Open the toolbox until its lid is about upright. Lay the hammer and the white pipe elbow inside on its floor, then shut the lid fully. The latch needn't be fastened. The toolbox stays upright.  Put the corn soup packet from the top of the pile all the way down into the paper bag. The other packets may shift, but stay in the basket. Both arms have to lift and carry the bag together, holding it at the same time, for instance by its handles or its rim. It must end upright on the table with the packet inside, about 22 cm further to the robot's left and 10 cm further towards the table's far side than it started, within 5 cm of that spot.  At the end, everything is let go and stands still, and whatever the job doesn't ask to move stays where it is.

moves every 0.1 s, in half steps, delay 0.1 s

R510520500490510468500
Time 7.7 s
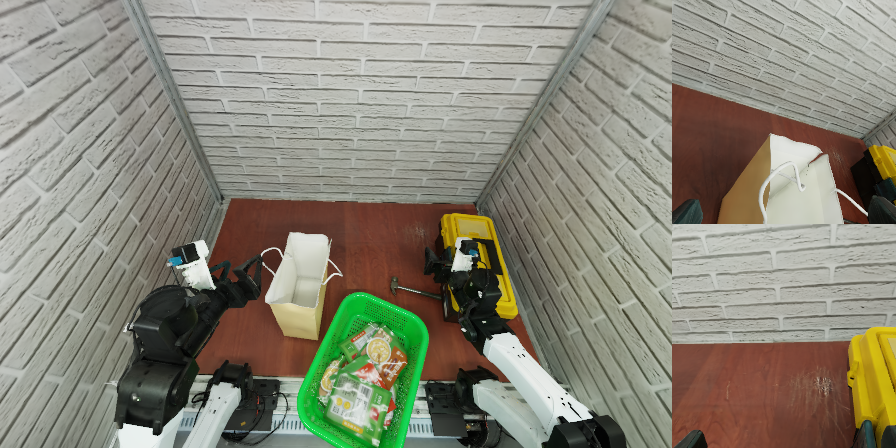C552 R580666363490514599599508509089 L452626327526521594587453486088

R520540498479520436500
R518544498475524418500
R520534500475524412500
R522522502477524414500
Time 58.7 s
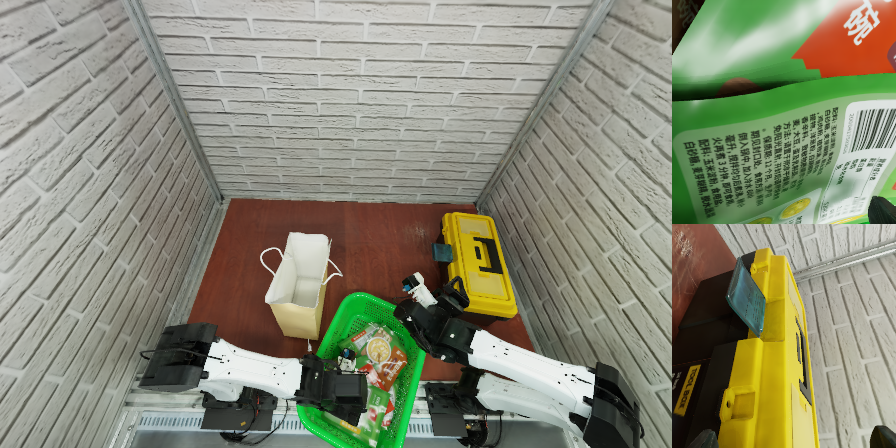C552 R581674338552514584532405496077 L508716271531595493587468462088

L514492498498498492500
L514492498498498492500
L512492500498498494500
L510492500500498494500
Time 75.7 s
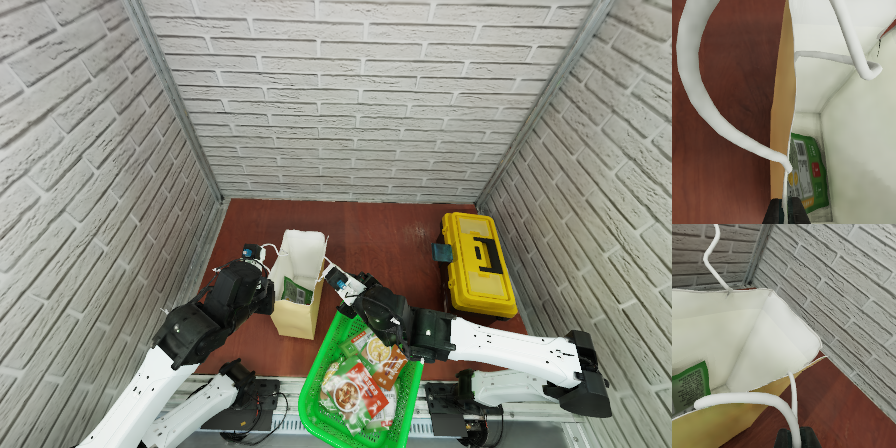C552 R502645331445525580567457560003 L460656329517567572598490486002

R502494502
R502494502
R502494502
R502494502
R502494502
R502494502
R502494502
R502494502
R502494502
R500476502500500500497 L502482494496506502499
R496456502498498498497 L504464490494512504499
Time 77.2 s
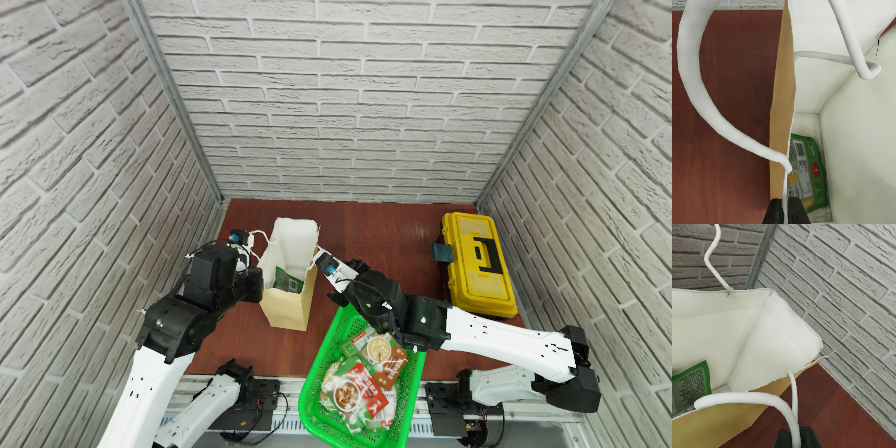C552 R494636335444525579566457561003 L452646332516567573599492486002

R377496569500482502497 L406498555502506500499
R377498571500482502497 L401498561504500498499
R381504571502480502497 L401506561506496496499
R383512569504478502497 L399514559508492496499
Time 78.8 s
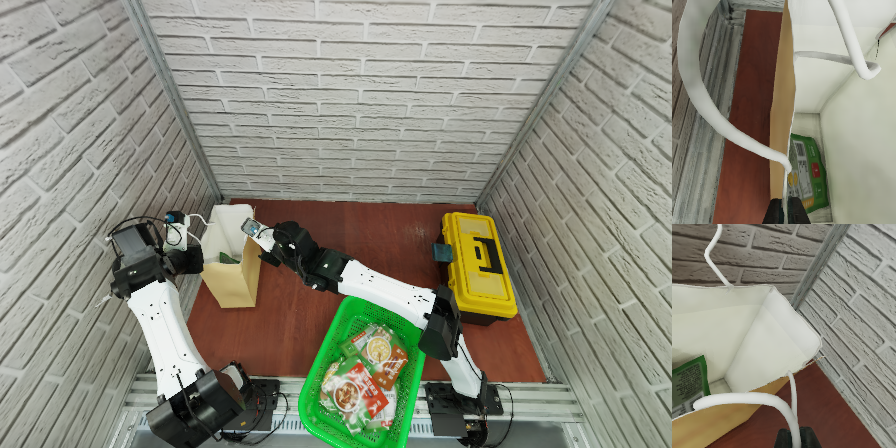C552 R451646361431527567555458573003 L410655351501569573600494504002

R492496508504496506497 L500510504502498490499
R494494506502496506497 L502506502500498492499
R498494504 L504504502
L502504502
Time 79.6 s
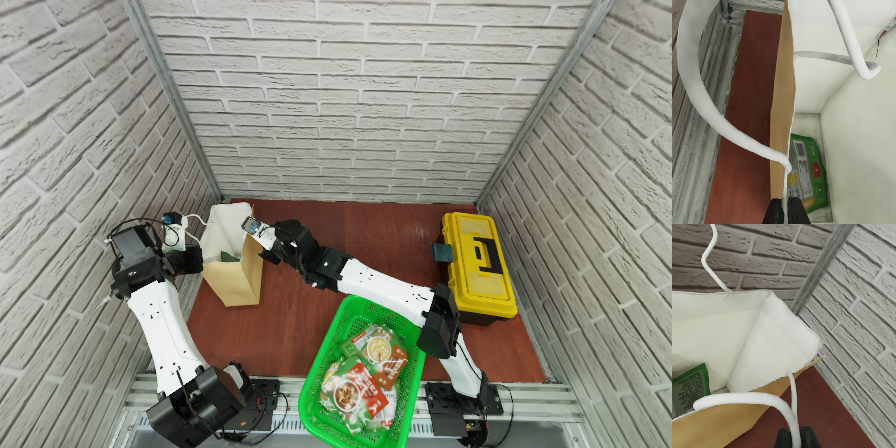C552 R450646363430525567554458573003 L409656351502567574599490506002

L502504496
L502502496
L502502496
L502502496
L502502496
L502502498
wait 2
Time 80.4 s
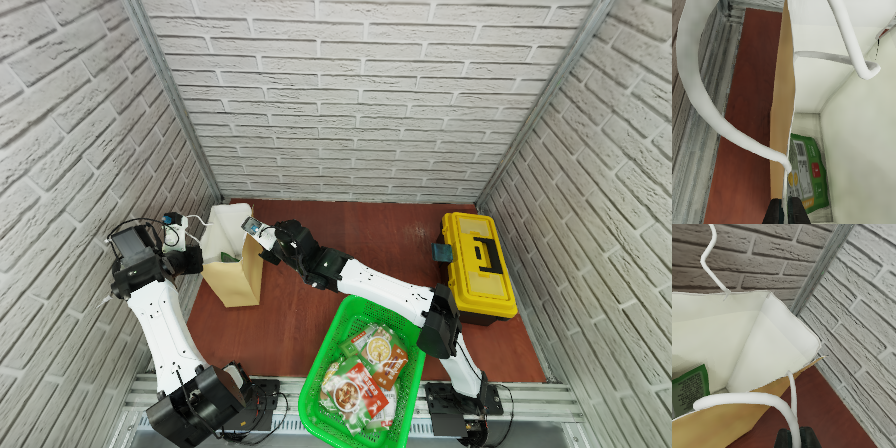C552 R450647363430525566554459573003 L409657351502568573599490506002

R500496498
hold
R504508502 L506510502
R508518504 L510522506
R510518504 L510522506
R510514500 L512520502
R508512498500500496526 L510518500500500496527
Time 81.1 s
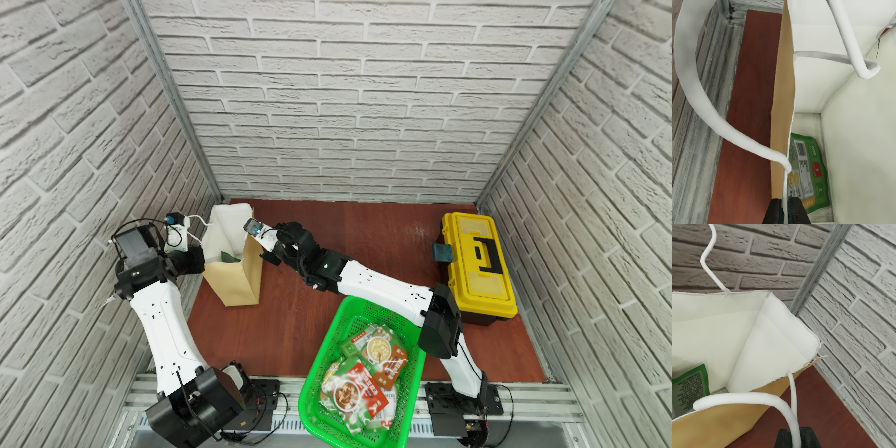C552 R451648363429523567555459572003 L409658352501567574599492506002

R506510498498500494526 L510518498498500496527
R504514494498498492518 L502510500500496494518
R500528482496496484500 L482498504504486496500
R498530478496494482500 L476496504504482496500
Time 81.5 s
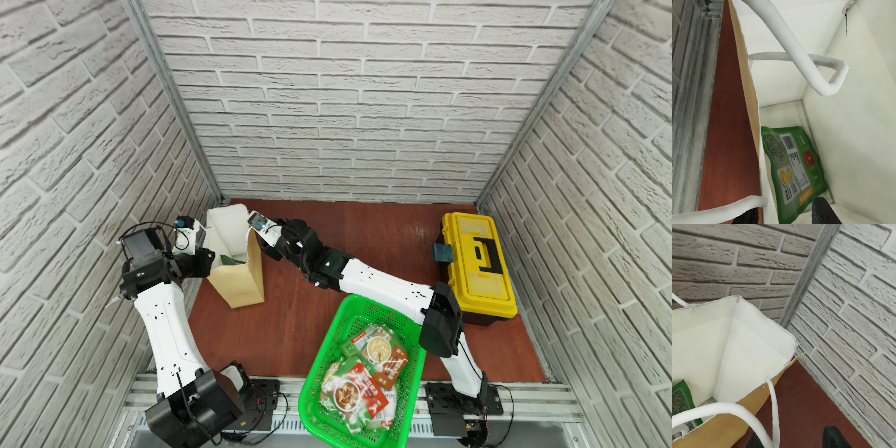C552 R452646366430518569559462571028 L414661351508569572600492497027

R500530480496494482500 L474496504504480496500
R512532474496496482512 L474476504504482496512
R522532466496496482512 L472456504502484496512
R534524454496498486506 L476438498502488496509
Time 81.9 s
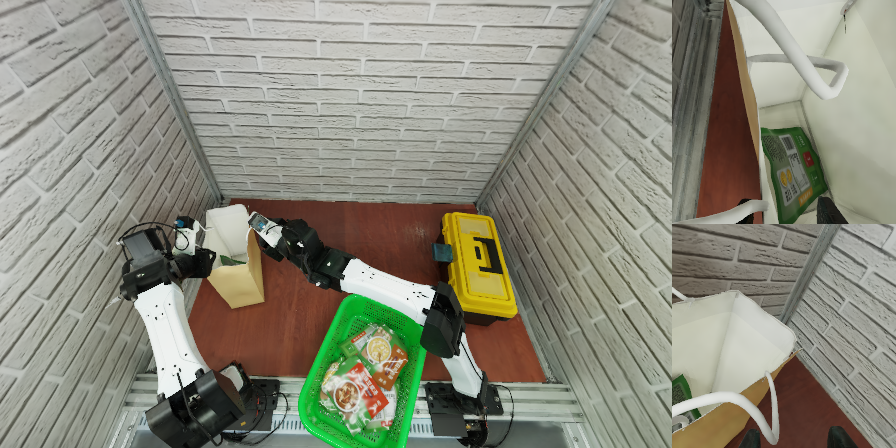C552 R453647365430521569558460571036 L414660351507569572600491498036

R540510446498498490500 L482424496502490496500
R559490421500498494500 L486420484504490498500
R575472405 L486418478504490498500
R555474427 L488440484504492498500
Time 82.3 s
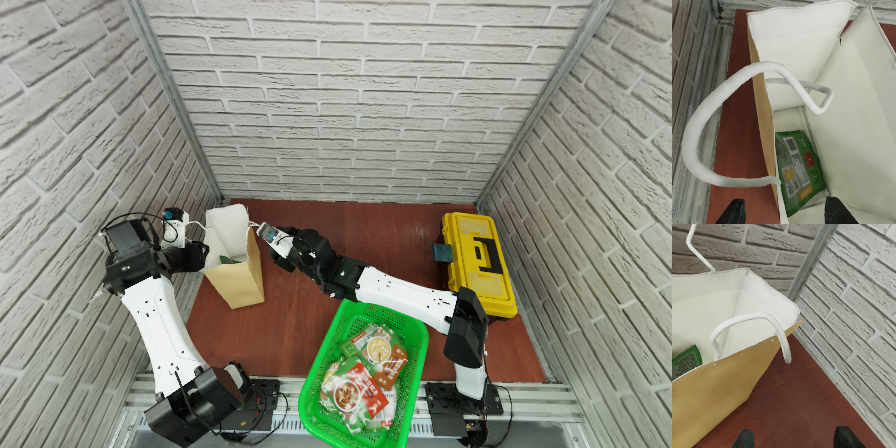C552 R462647357431525568556459572039 L411651349505569572600492502041

R524480460 L494462494504494496500
R500508492 L498484500502496494500
R490544500496500490500 L496486504504496494500
R488550500494498488500 L494482508506496496500
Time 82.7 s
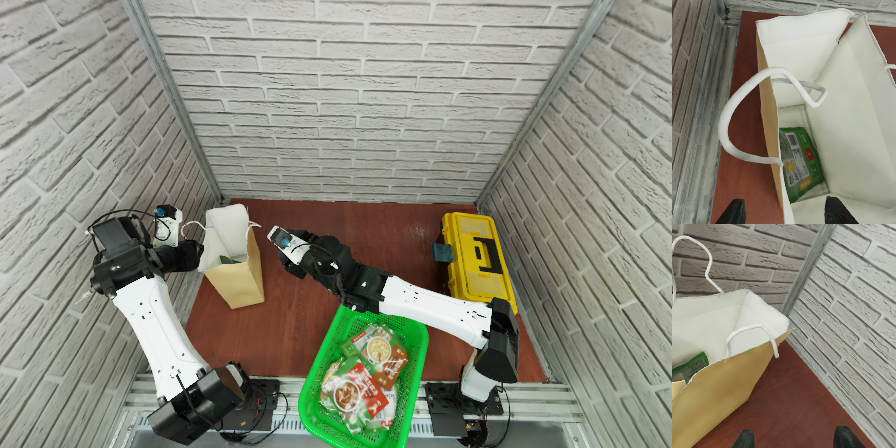C552 R469638350430519568558459571039 L411647347504570571600491503041

R488546498494498488500 L492480510508496498500
R490542498496498490500 L492480510506496498500
R492534498496498490500 L494482508506496500500
R496518496498498494500 L494488506
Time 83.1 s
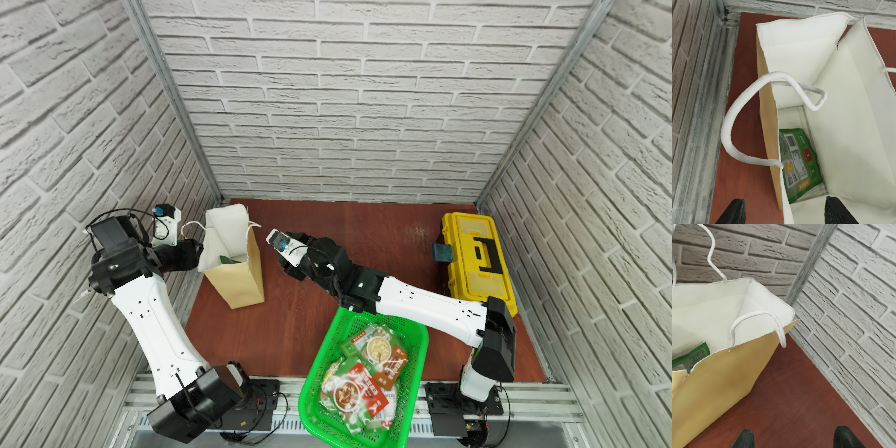C552 R468642350430523568556459571039 L411646347504569572599490503041

R496504496 L496494504
R498496496 L498496502
R498492498
R500494500
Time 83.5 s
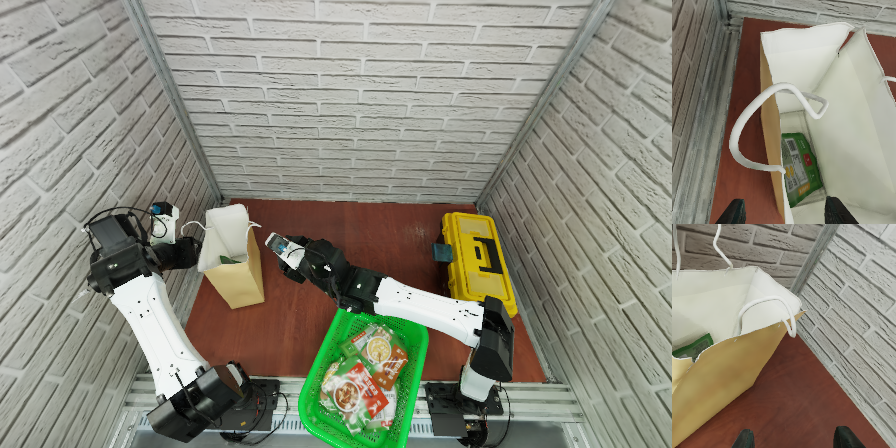C552 R468645349431525568555458572039 L410645348504568573599490505041

R500494500
R500492500
R500494500
R500494500
R500494502
R500492502
R500494502
R500494502
R500494502
R500494502
R500494502
R500494500
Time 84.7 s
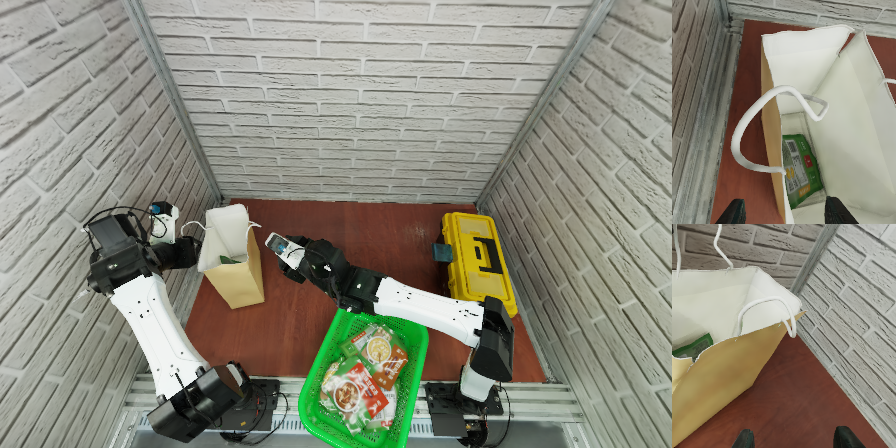C552 R468645349431525568555458572039 L410644348503568573599490505041

R500496500
hold
hold
hold
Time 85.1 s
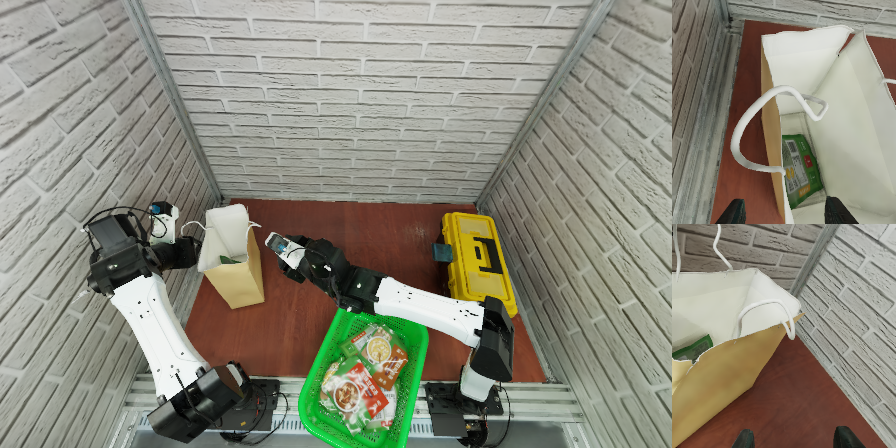C552 R468644350431525568555458572039 L410644348503568573599490505041

done
